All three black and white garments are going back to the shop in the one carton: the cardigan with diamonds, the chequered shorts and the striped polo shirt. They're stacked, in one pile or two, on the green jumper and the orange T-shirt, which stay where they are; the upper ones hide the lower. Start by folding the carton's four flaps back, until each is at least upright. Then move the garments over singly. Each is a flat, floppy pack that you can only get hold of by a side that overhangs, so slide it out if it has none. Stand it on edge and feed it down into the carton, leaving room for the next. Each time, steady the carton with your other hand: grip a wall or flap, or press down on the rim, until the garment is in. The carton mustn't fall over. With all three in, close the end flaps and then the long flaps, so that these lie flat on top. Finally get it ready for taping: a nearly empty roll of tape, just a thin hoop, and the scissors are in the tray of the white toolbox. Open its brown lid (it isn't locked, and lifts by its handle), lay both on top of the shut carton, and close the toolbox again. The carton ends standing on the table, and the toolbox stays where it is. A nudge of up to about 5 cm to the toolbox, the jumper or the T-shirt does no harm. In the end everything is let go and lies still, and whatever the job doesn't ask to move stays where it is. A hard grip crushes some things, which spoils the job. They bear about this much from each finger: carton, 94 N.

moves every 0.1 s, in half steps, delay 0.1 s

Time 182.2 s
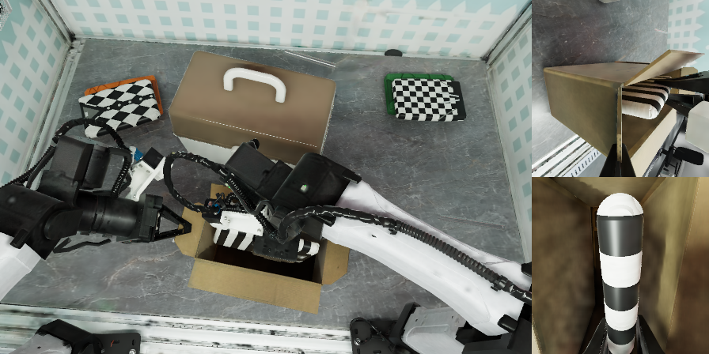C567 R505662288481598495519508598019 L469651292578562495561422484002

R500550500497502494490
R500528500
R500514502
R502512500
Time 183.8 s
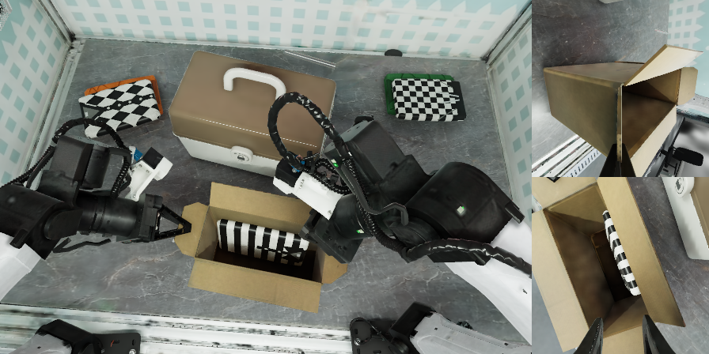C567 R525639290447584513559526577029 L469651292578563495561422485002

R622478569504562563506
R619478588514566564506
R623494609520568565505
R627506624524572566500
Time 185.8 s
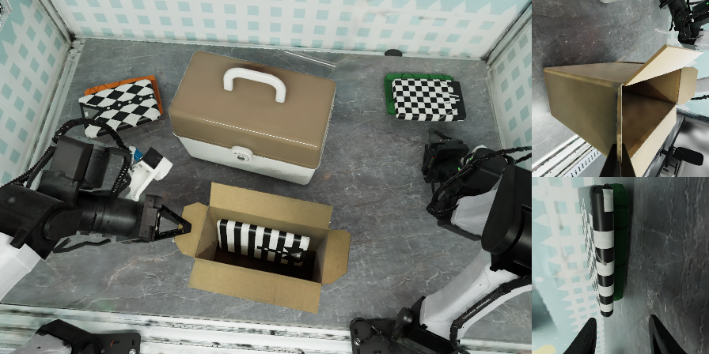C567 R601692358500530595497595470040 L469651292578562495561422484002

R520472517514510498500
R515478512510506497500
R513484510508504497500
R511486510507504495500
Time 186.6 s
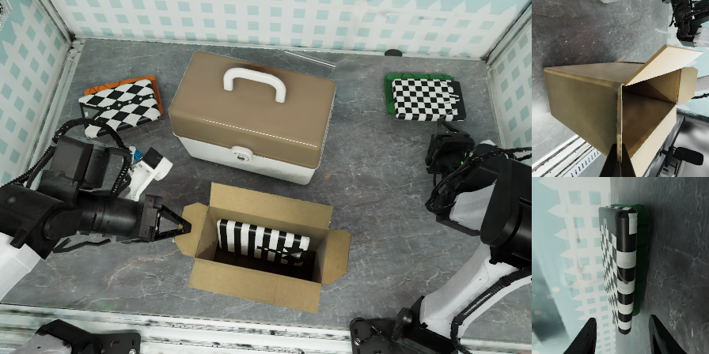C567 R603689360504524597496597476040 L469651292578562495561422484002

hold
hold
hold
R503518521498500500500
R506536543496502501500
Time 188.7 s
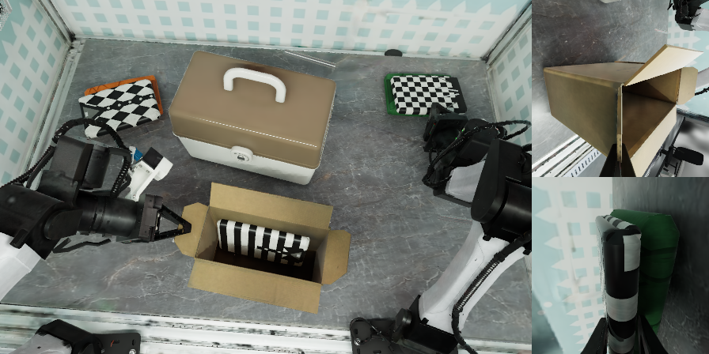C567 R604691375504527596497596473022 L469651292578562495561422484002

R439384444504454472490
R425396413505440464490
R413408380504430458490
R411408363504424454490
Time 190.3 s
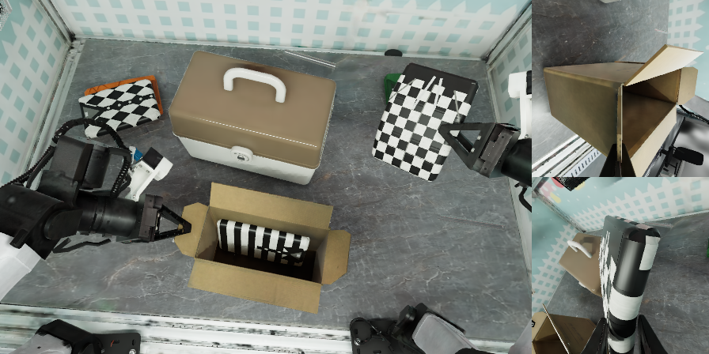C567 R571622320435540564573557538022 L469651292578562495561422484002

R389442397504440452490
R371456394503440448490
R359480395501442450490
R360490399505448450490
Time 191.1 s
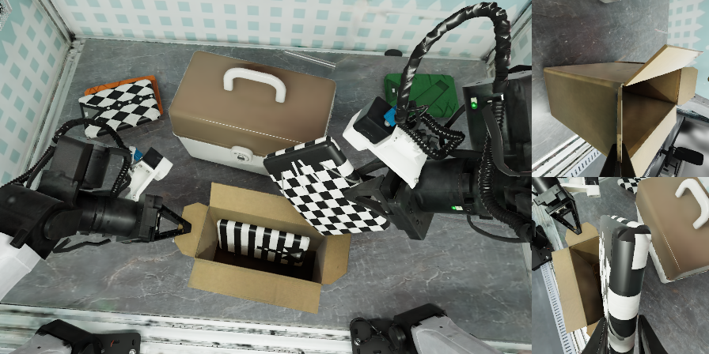C567 R526613290433572518541515590022 L469651292578562495561422484002

R406500463509472475490
R425496474508478483490
R465492489507494493490
R492490497
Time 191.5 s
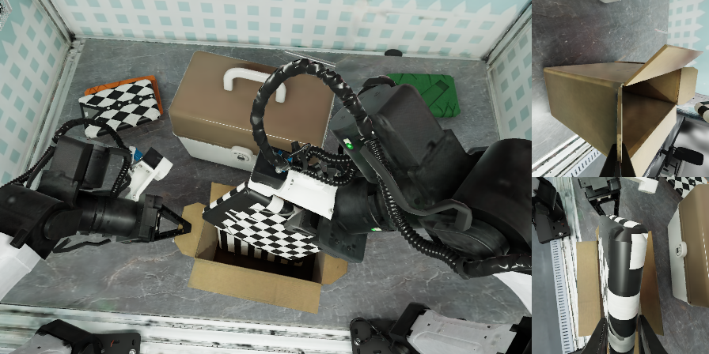C567 R511614285440580509524508597022 L469651292578562495561422484002

R508492497
R507490493
R505488491
R505488491
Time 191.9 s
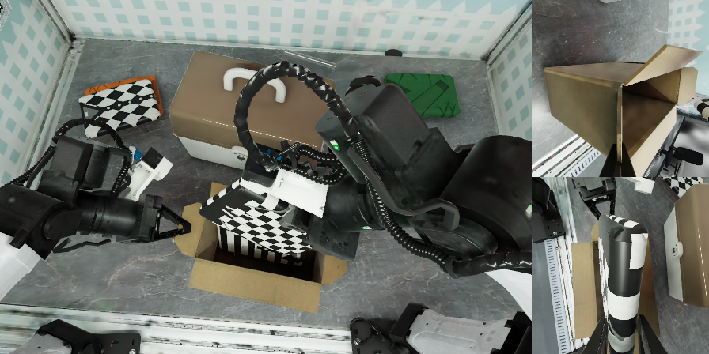C567 R510615286442581511526506596022 L469651292578562495561422484002

R505490493
R505492493
R503496494
R498500498
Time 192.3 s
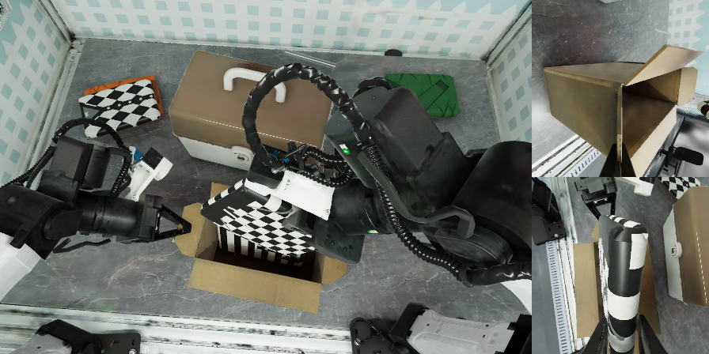C567 R511613285440579512527505596022 L469651292578562495561422484002

hold
hold
hold
hold
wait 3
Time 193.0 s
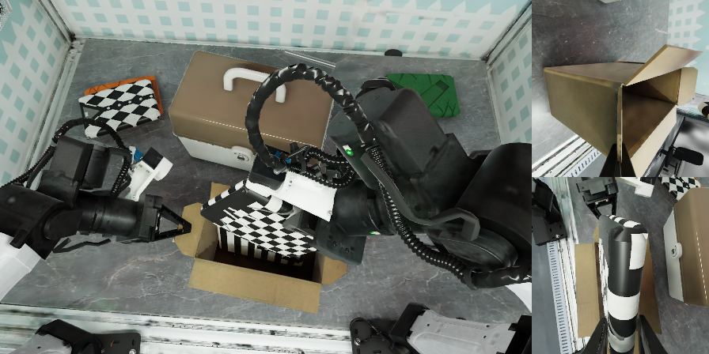C567 R511613284440579512526506596022 L469651292578562495561422484002

hold
hold
hold
hold
hold
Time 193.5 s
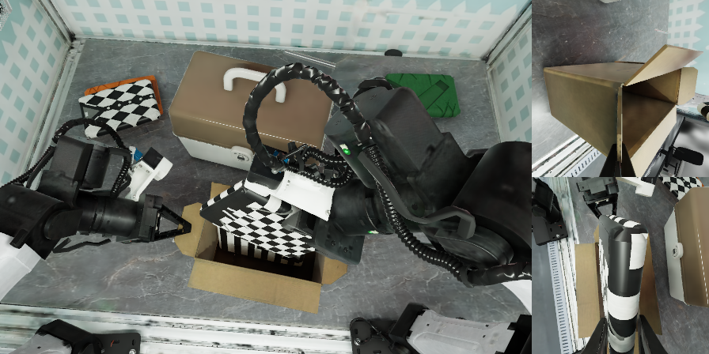C567 R511613284440579511526506596022 L469651292578562495561422484002

hold
R501524508504504488490
R500550516507508479490
R496586518506506467490
R496608518503506460490
R493612519503504460490
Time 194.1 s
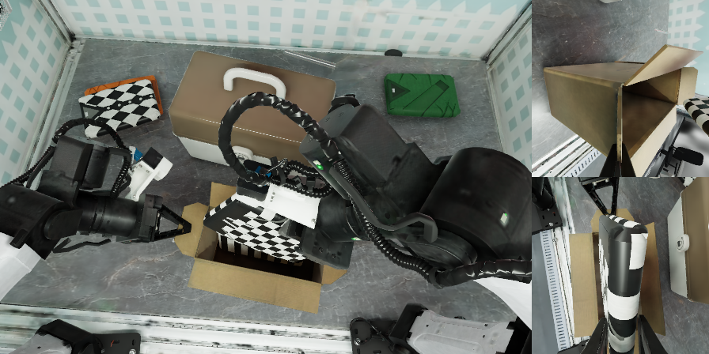C567 R510622284449585510526504597022 L469651292578562495561422484002

R489614521501504460490
R481610524501502462490
R473608525503500464490
R469608524504500470490
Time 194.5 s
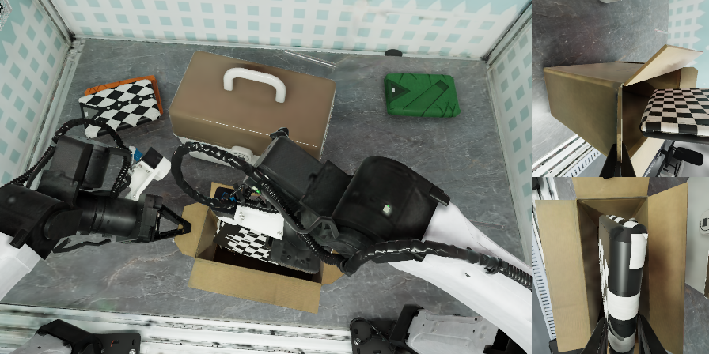C567 R506642285470595506524502597022 L469651292578563495561422484002

R469608522505500476490
R486608516504502482490
R496608512502502484490
R509594505502502486490
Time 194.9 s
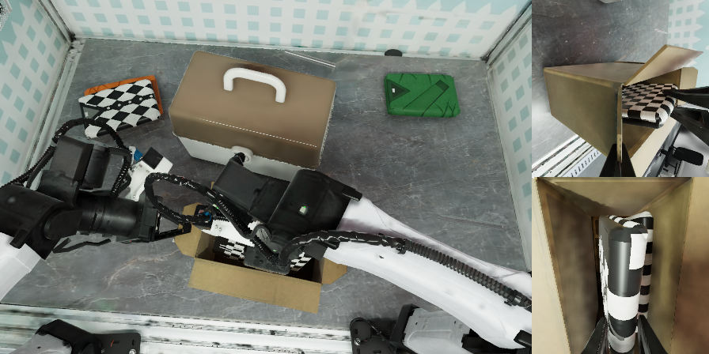C567 R502658286480598503523501597022 L469651292578563495561422485002

R514580502502502486490
R512548504503500490490
R509524505505502493490
R509510507505502495490
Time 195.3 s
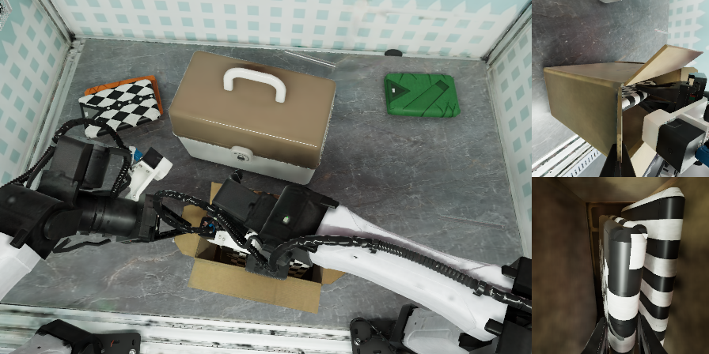C567 R503669285484599502523502597021 L469651292578563495561422485002

R511508506503502492490
R527508497500500486514
R538506491496500481510
R519478490495498491508
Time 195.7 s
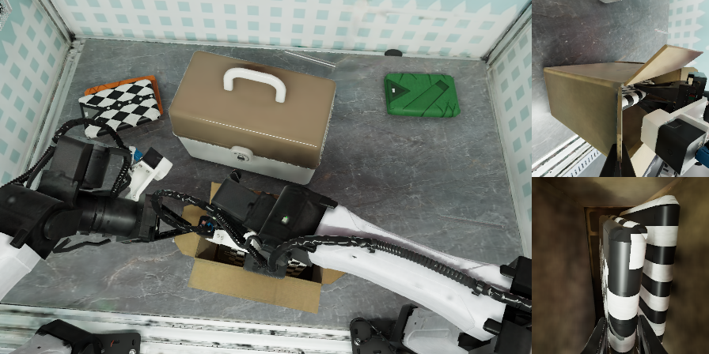C567 R503669285484599503523501597032 L469651292578563495561422485002

R497448492496494501500
R491406491498490530500
R498382486499486552500
R539380479498496564500
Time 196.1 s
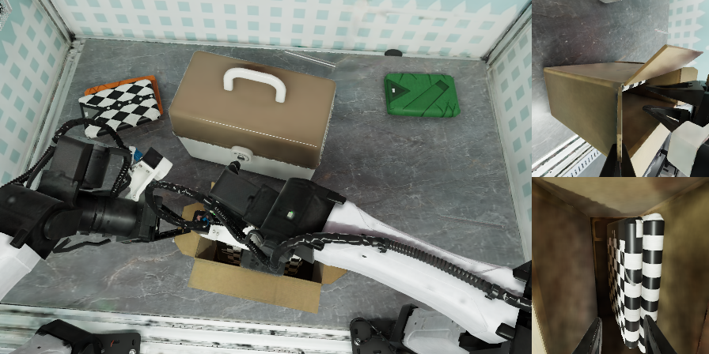C567 R500659285473596502520504598031 L469651292578563495561422485002

R563376480497508572500
R569414479486528559500
R557446477472542545500
R543476477457552533505
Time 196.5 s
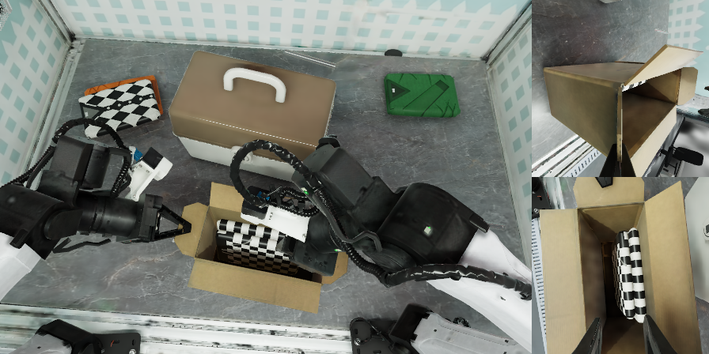C567 R512640284442581508531513594031 L469651292578563495561422485002

R541488477448562525505
R550492476445568523500
R558494473445570523500
R562500472443572523500
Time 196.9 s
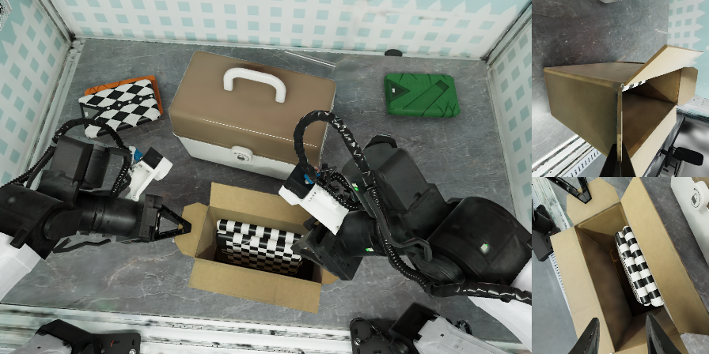C567 R519637283434574512556537574035 L469651292578563495561422485002

R560504472443572523500
R556514473440572524500
R552522475440572524500
R550532474441570522500
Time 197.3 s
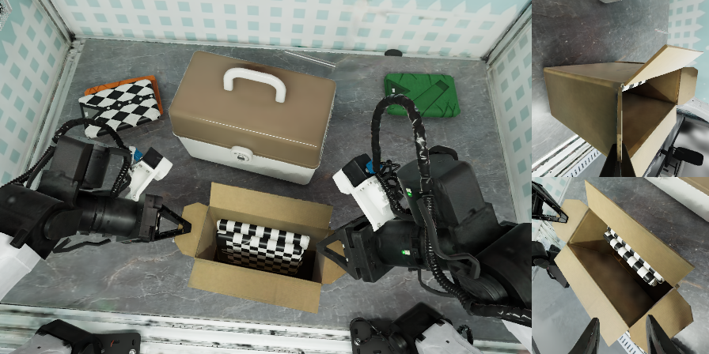C567 R529637282431569521571560537035 L469651292578563495561422485002

R548538474443568523500
R545540482451564522504
R544540486459560519504
R526530487470538512500
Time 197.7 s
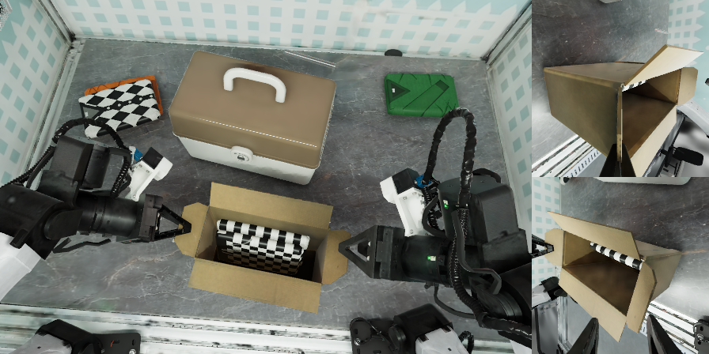C567 R537642281433567531570571496038 L469651292578563495561422485002

R512516487481518508500
R500508486489504505500
R500508488492500503500
R500508488494500501500
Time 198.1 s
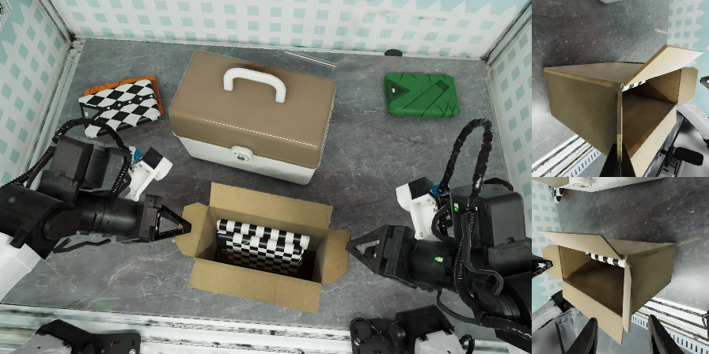C567 R539643281434567533567573486038 L469651292578563495561422485002

R501508490494500501500
R501508490
R501506492
R501502496
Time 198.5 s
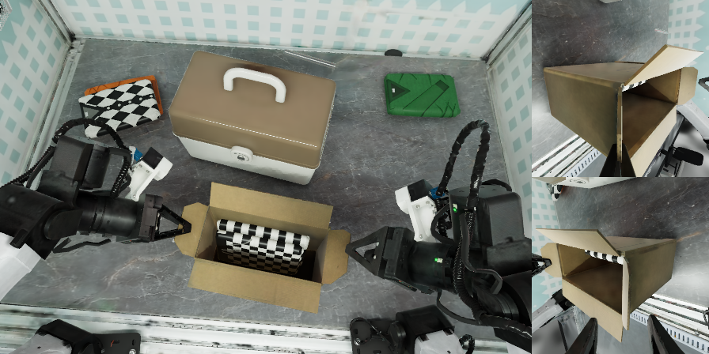C567 R538644280433568531567573484038 L469651292578563495561422485002

hold
hold
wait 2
R492510513504506501500 L500500500500502500539
R485520524506510501500 L500500500500502500539
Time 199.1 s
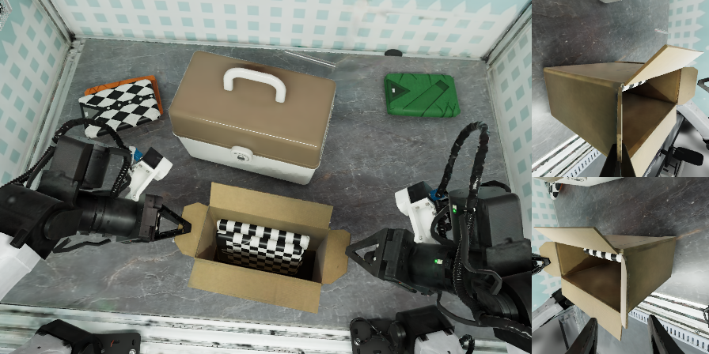C567 R538644279433568531566573483038 L468651292577563495562423485008

R477528525506510501500 L482478496500506498525
R476526529506510501500 L465450493505512493500
R477522523506508501500 L454426528511500489500
R478522517504504499500 L456414559518490484500
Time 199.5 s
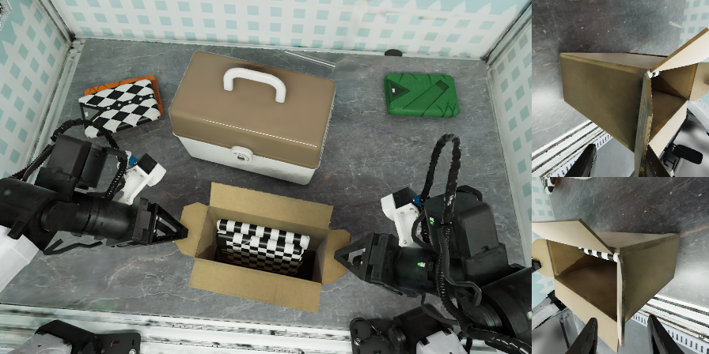C567 R535650279432568529566573484038 L463652291574567492567426490040

R484512516506504499500 L461428584523470479500
R493502519506508499500 L461444598525454477500
R499496522508510501500 L448456618530434474500
R499494520506508501500 L436456635536420472500
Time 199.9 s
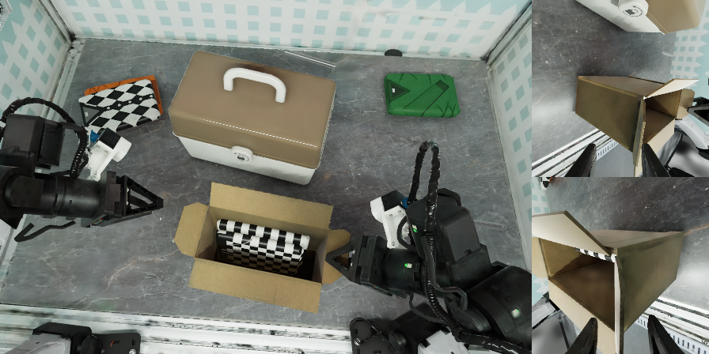C567 R532653279433568528567573484038 L454647302575565509566425499040

R498498518506506499461 L424458645542408471500
R496502518506506499461 L419456653546404474500
R496502514504504499483 L418462647550402472500
R499504510 L416460644554400473500
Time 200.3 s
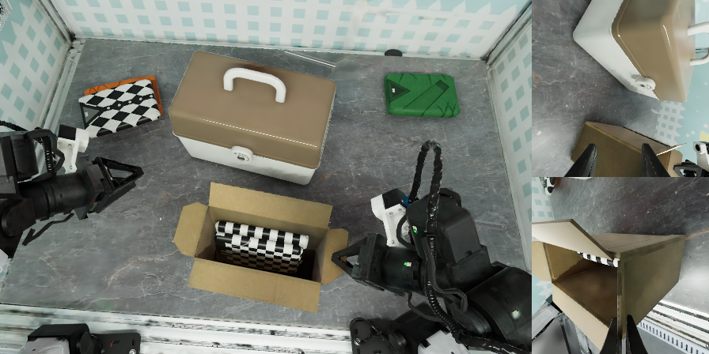C567 R532652280432567530566573484002 L442653318565557550554419523040

R499502510 L418466632557398469500
R499502510 L421464627560398470500
R499502510 L428472618561400468500
R501502510 L427482611557398465500
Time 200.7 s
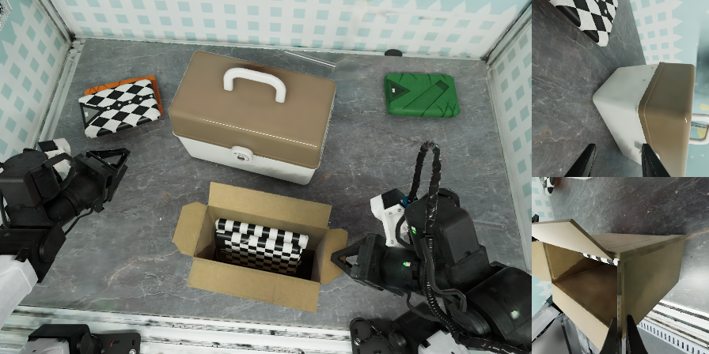C567 R532652280432567530566573483002 L433666330536548580535414537040

R501502510 L426496603553398467500
R501502508 L427504597551398468500
R501502508 L437508593548406474500
R501502508 L448514588545414478500
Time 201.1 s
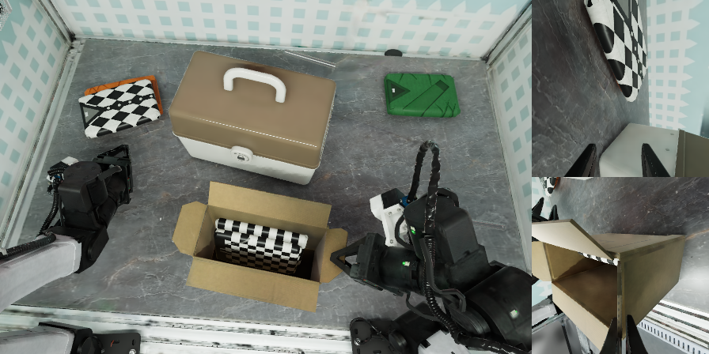C567 R531652280432567530566574483002 L426686340499547588513412546040

R503502506 L464488588547432482500
R503502506 L477470584547448484500
R503502504 L484448560542466485500
R503502504 L491442541536480487500
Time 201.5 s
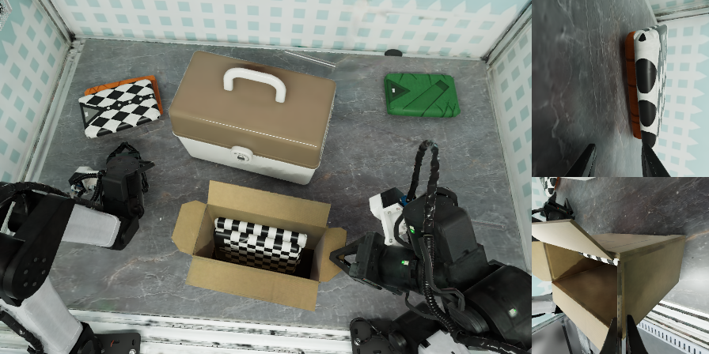C567 R531652280432567530566574483002 L423695349475540588500409541040

R503502504 L494444527530488488500
R503502504 L501450524526494489500
R502502502 L503454525523496491500
L505454525523498491500
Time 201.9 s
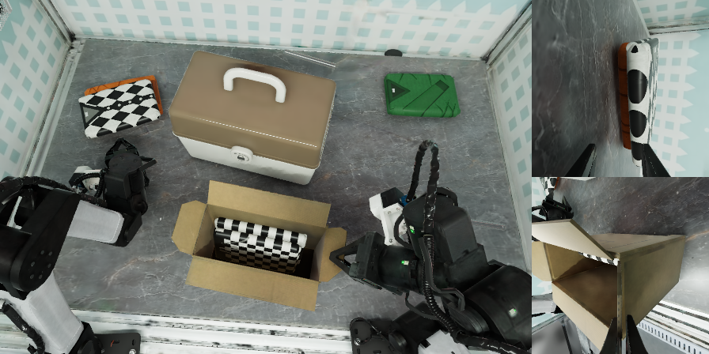C567 R531652280432567530566574483002 L422693349472537588497408538040

R502502502 L505458523521498493500
R503502504 L504470517515500494500
R503502504 L503482508508500497500
R504502503 L501492504
